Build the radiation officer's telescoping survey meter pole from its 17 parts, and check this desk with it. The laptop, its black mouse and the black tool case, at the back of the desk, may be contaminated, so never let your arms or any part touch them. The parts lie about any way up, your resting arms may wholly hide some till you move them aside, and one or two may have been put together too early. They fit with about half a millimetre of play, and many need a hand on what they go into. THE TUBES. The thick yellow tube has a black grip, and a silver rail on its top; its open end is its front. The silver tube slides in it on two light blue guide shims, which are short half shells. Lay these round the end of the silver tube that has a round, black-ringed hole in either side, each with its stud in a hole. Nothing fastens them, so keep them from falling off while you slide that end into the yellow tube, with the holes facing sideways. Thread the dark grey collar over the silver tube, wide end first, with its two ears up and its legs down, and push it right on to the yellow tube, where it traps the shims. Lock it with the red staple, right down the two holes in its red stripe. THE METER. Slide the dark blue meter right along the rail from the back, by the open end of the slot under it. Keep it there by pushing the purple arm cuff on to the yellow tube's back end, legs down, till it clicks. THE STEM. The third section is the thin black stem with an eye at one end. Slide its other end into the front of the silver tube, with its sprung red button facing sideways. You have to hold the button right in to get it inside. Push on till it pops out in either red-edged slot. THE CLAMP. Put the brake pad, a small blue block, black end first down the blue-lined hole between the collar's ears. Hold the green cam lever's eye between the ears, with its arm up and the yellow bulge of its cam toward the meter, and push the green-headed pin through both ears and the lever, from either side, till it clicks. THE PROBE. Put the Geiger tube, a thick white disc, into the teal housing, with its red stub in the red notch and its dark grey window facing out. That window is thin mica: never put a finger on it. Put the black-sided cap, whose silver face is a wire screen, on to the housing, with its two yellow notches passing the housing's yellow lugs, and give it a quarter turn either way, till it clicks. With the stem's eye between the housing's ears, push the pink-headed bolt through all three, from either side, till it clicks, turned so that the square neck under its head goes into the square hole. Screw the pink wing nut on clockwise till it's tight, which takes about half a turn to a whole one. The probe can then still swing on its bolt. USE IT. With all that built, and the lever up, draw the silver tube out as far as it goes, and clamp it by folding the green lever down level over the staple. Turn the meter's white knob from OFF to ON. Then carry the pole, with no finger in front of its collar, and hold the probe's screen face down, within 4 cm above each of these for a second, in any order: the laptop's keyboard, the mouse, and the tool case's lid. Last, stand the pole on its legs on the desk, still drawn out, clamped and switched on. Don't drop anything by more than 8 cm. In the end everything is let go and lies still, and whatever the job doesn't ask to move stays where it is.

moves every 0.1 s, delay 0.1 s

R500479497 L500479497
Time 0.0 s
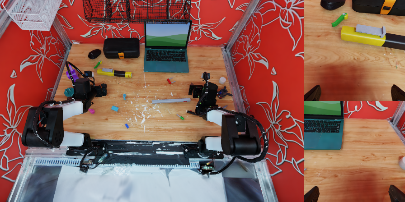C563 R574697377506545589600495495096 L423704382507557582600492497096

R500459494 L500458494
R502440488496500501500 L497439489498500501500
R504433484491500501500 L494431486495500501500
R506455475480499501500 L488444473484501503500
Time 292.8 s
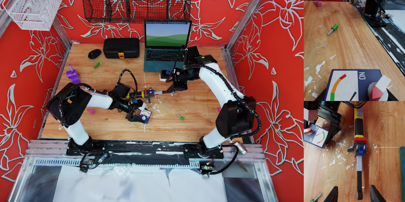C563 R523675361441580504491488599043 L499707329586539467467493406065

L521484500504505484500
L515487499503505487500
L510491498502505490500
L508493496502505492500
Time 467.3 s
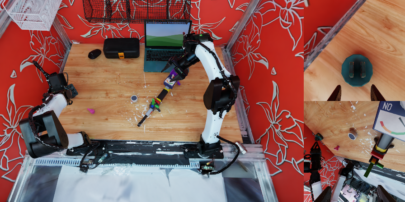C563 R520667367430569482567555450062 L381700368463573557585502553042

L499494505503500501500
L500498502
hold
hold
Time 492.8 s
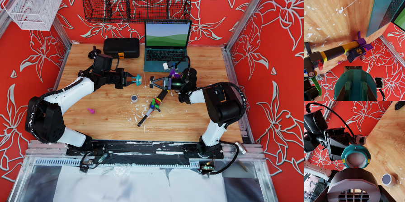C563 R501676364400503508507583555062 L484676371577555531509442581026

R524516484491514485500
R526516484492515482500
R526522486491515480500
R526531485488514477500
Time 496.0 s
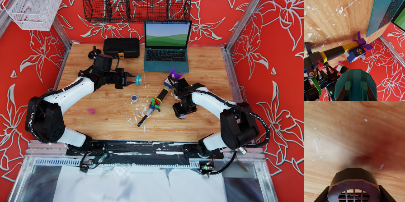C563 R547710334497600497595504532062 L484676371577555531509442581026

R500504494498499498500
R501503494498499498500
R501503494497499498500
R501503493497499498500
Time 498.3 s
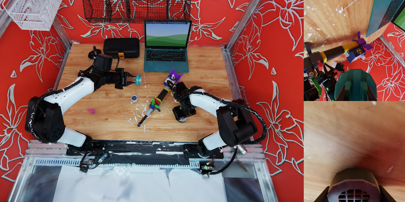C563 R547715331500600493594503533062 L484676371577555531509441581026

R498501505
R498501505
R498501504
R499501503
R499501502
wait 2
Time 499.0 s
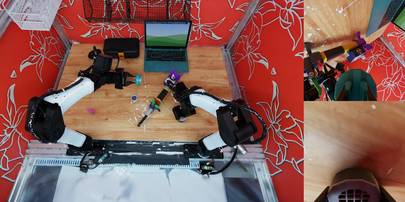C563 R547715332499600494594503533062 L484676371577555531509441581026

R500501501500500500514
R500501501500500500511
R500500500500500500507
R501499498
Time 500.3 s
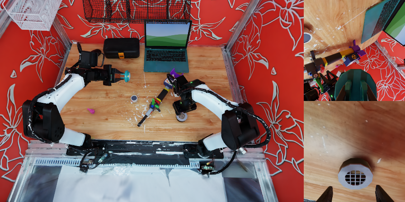C563 R545703335498600497594503533057 L467673376575556536506441580026

R485457509501501499500 L463485482498506498490
R483459511501502498500 L464487481497506498490
R489472506 L477493481496506497490
R488473507500502498500 L478495482495506497490
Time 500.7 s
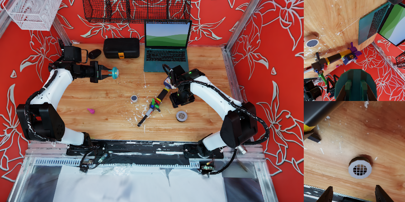C563 R540690340497600500594502535057 L452667376574556537507439579026

R486471508500502498500 L476495483494506496490
R480464514502502499500 L467492485495505496490
R484472511502502499500 L476493485496504496490
R482477510502502499500 L493496482496505495490
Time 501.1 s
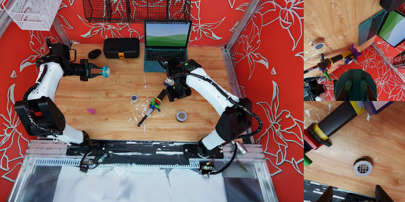C563 R534681344498600502594502534057 L441665377573558537509439579026

R478480510502502498500 L506498482495505494490
R469476515503502499500 L508498485495504494490
R476480513503502500500 L507498488496503494490
R475486512503503500500 L507497490496502494490
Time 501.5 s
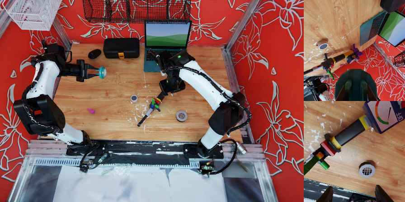C563 R526674349498600505594500535057 L439665375574558535511439579026

R473490511503504500500 L507497491496502494490
R462491515505503500500 L506498492496501495490
R470493512504503500500 L504499495497501497490
R470499511505503501500 L502500497
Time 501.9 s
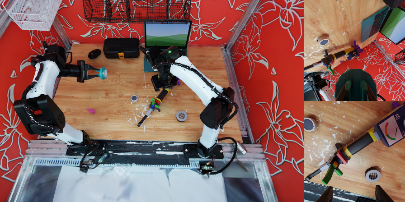C563 R516672353497600508594500534057 L440664373576556532510441580026

R469504510505504501500
R460507513506503502500
R466506511505503502500
R467510512505503503500
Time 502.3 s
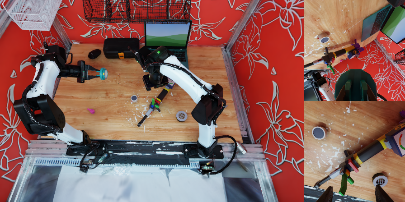C563 R507674355498599510594499534057 L440664372577555531509442581026

R468514511506504503500
R461519512507503504500
R466516510507502504500
R467519510506503505500
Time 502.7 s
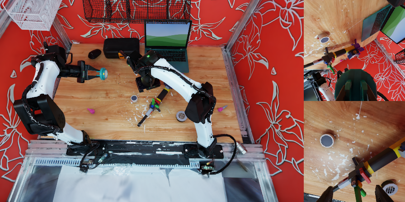C563 R498680356498599512594498533057 L440664372577555531509442581026

R468522510507503505500
R468529508506503504500
R473529506504502503500
R474526506504502503500
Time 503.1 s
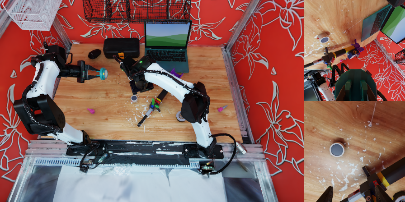C563 R490687358495599516595500533057 L440664372577555531509442581026

R477520508505503503500
R478518507505503503500
R481517505504502503500
R484516504503502502500
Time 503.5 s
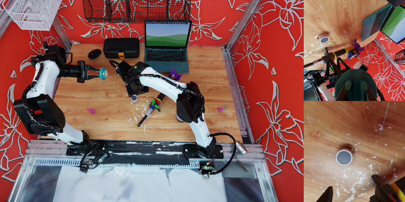C563 R484693358493598518595501532057 L440664372577555531509442581026

R487513505503502502500
R488512505503502502500
R488511504503502501500
R489511503503501501500
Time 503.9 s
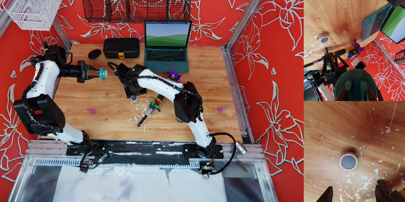C563 R482696359492598519595502531057 L440664372577555531509442581026

R488512503
R490509503
R492507503
R494506503
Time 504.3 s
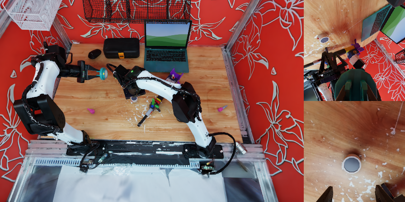C563 R480699359492598520595502532057 L440664372577555531509442581026

R495505503
R495505503
R496505503
R496504502
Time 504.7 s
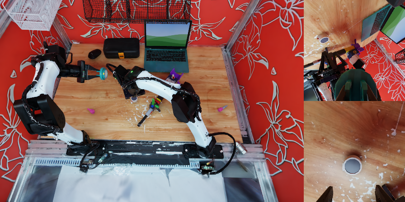C563 R479699359492598520595502531057 L440664372577555531509442581026

R497502501
hold
hold
hold
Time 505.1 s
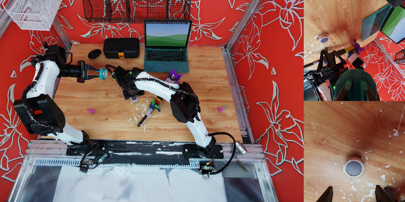C563 R479700359492597521595501531057 L440664372577555531509442581026

hold
R499510502
R498518503
R499525504499499500500
R500523503
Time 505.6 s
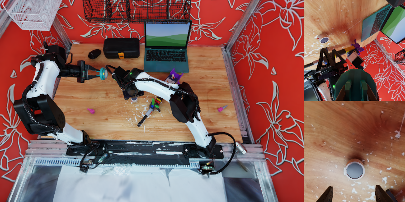C563 R478702360492597522595501530057 L440664372577555531509442581026

R499519504
R498514504
R498512503
R499511502
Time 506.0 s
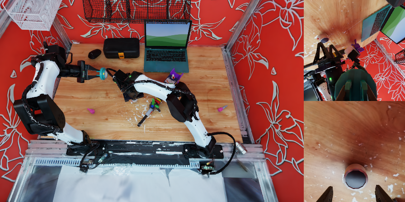C563 R477708360492597522595501530057 L440664372577556531509442581026

R500512502
R501512502
R501513501
R501512501
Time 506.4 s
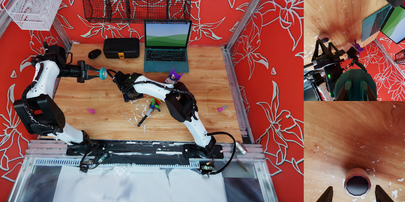C563 R477711361491597522595502530057 L440664372577556531509442581026

R501509501
R502505501
R502503500
R503503500
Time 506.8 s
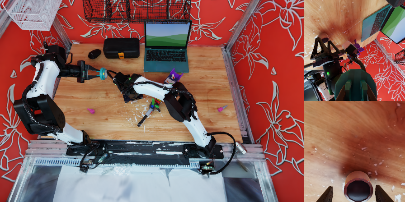C563 R477713361491597522595502530057 L440664372577556531509442581026

R503503500
R502502500
hold
hold
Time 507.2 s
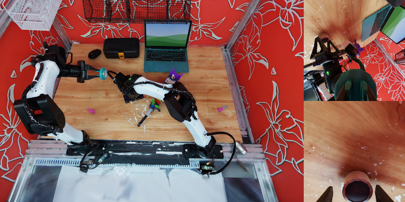C563 R477713361492597521595501532057 L440664372577556531509442581026

hold
R500500500500500500478
R500500500500500500478
R500500500500500499489
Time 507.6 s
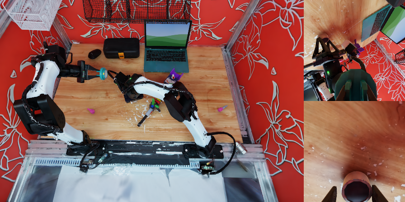C563 R477713361491597521595502532043 L440664372577556531509442581026

hold
hold
hold
R500500500500500500506
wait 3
R501485500
R502470500501499501500
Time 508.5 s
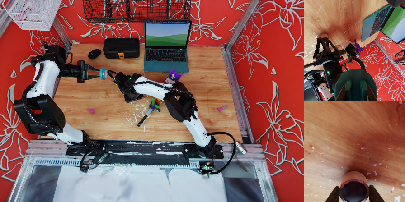C563 R477713361492598520595502532040 L440664372577556531509442581026

R501470500
R506462500506497507500
R513453499509495512500
R512452500510495513500
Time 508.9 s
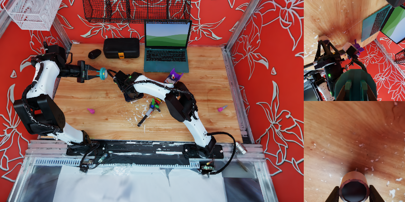C563 R479710360493598520594500534040 L440664372577556531509442581026

R509442504514494519500
R506443506517492523500
R513448501518490523500
R512446503519489525500
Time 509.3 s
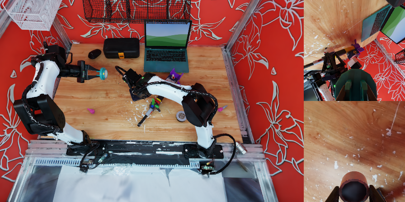C563 R487700358481594528592507539040 L440664372577556531509442581026

R508445505521488527500
R506446505522488528500
R506449504522487528500
R507450503522487528500
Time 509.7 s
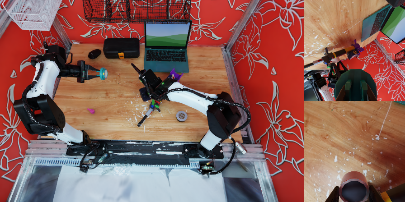C563 R495691357461584538586518548040 L440664372577556531509442581026

R504452503521487526500 L514504498497503497490
R502454503520488524500 L529508496494506495490
R499456501519488523500 L541512495490508493490
R497463500515491519500 L533511495490506493490
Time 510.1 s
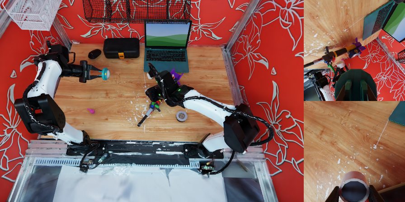C563 R500685358444570545578525558040 L445665372579555527513443581026

R499464499515491518500 L533512494489505492490
R501464499516491518500 L536512493488505491490
R506464497517491519500 L543514492486506490490
R502466498515492517500 L535510492488505490490
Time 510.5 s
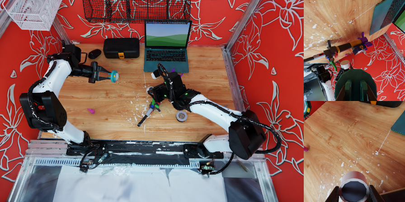C563 R503683358435560546571528564040 L456668370582555516517449585026

R501465497516491517500 L534510493488505490490
R502466496517490518500 L536509493487505490490
R508468495518490519500 L543512493486507489490
R504467495517491517500 L535509492488506490490
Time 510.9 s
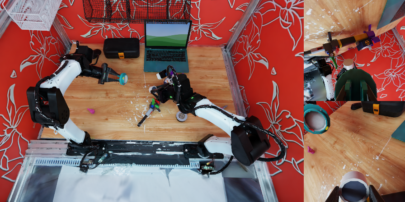C563 R506681358427549547565531569040 L467672368586551505521456588026

R503465494518491517500 L534509492487505490490
R503463493519490518500 L536508492487506490490
R508465492520490519500 L542511491485507490490
R505467493518491516500 L535509491487506491490
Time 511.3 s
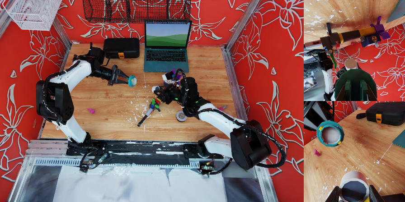C563 R509680357420537547559532574040 L479675366589546494525464590026

R497468494516492512500 L530505493489505491490
R491470495513493509500 L527501494490504491490
R491475496511495507500 L526503494490504492490
R492481497509496506500 L526504493490505492490
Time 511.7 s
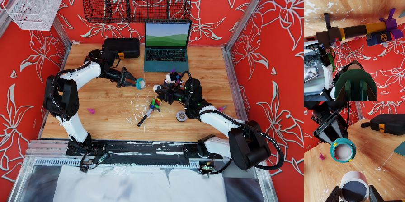C563 R510677358416528546553531579040 L488678365590540485528470591026

R493482497508497505500 L521502494491504493490
R493482497508497505500 L517500495492504493490
R493482496507497505500 L514498496493503494490
R493481496507498505500 L511496496494503495490
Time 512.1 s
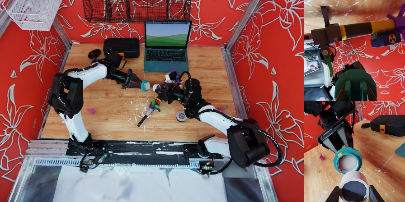C563 R509677358415527546553530579040 L494680363591537480531475592026

R492482497507498505500 L507495497495502495490
R490483499507498505500 L505494497496501496490
R489484501507498505500 L503495497496501496490
R489483501507499505500 L503496496496501497490
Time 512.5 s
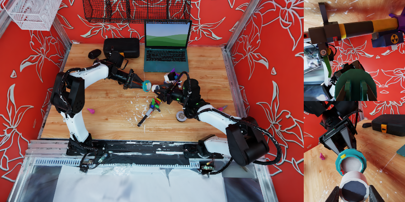C563 R508678358415527545552530580040 L496680363591535478531476592026

R492479501508499506500 L503496495496502497490
R494475501509499506500 L502497496496501497490
R495475501509499506500 L502498497497501498490
R496475500508499506500 L501499499
